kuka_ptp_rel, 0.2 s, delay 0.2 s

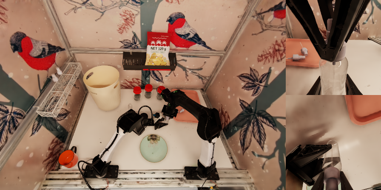R joints 29 115 97 -71 0 52, 335 -120 116, 0 1 -100, -39 -92 -1, 25. L joints -37 148 66 85 50 -1, 335 -117 49, 5 -100 2, -100 -5 -1, 34. Camera -153 78 916, 66 -1 -75, 1 -100 3

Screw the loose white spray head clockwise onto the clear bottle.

R: PTP_REL {A1 -0.04, A2 -0.38, A3 -0.56, A4 0.85, A5 -0.27, A6 0.46}
R: GRIP(40.0)
L: PTP_REL {A1 -0.06, A2 0.03, A3 0.10, A4 -0.07, A5 -0.06, A6 0.01}
L: GRIP(13.6)
